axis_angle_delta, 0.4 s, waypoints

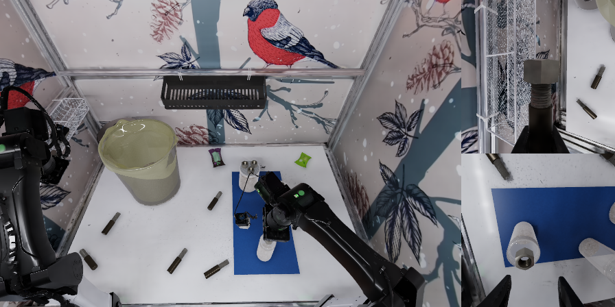R 226 -153 197, 16 12 -98, 99 -4 16, 49. L 300 467 388, 35 52 -78, 0 -83 -56, 21. Camera -83 -33 894, 67 0 -75, 0 -100 0

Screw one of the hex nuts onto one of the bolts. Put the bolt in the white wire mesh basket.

right position: -0.4 -0.4 -0.3; rotation: -0.72 0.67 -0.17 1.6; gripper: 5.1
left position: 9.1 5.9 1.6; rotation: 0.95 -0.13 -0.28 16.2; gripper: 0.0
